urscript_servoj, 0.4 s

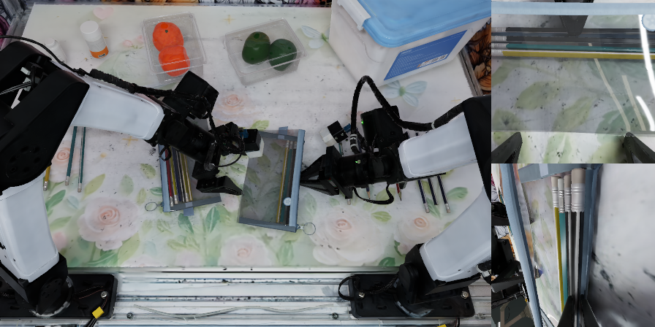R joints 10 96 24 6 -51 32, 226 -134 15, 12 81 -58, -10 -57 -82, 6. L joints -36 112 54 -8 39 53, 245 -9 14, -11 -68 -72, -99 16 0, 90. Camera -119 -8 704, 48 -2 -88, 0 -100 2
servoj([0.1788, 1.6692, 0.4121, 0.1121, -0.8857, 0.5556]) # right
rq_move(239) # right
servoj([-0.6358, 1.9484, 0.9423, -0.1459, 0.6723, 0.9330]) # left
rq_move(11) # left

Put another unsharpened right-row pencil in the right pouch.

servoj([0.1832, 1.6666, 0.4104, 0.1287, -0.8833, 0.5604]) # right
rq_move(255) # right
rq_move(10) # left
